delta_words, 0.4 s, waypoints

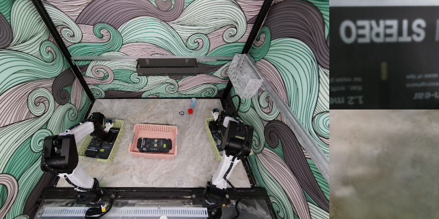R 357 862 575, -6 88 47, 99 0 12, 61. L -372 840 449, 11 98 15, 99 -9 -12, 79. Camera 883, 0 76 65, 100 1 0

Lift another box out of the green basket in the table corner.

R left 3 down 1 near 2 tipleft 1 close 15 L close 1
